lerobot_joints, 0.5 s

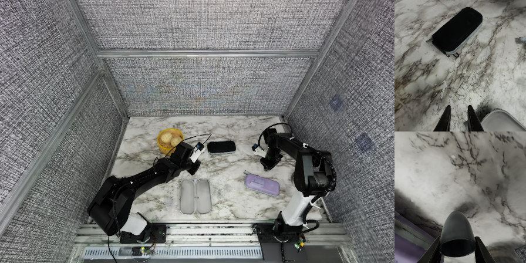R joints -1 106 70 -57 8 -38, 315 -330 56, -4 -14 -99, 62 -78 8, 37. L joints -35 84 47 -8 7 7, 309 62 126, 50 -50 -71, -71 -70 0, 20. Camera -125 60 905, 63 0 -77, 0 -100 -1
{"right_j1.pos": -0.9, "right_j2.pos": 105.7, "right_j3.pos": 70.3, "right_j4.pos": -56.8, "right_j5.pos": 7.6, "right_j6.pos": -38.3, "right_grip.pos": 40, "left_j1.pos": -35.2, "left_j2.pos": 84.2, "left_j3.pos": 47.1, "left_j4.pos": -8.2, "left_j5.pos": 6.9, "left_j6.pos": 7.1, "left_grip.pos": 21}

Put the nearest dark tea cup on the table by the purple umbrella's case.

{"right_j1.pos": -1.2, "right_j2.pos": 106.7, "right_j3.pos": 69.3, "right_j4.pos": -54.0, "right_j5.pos": 8.6, "right_j6.pos": -38.2, "right_grip.pos": 36, "left_j1.pos": -35.2, "left_j2.pos": 84.2, "left_j3.pos": 47.1, "left_j4.pos": -8.2, "left_j5.pos": 6.9, "left_j6.pos": 7.1, "left_grip.pos": 21}
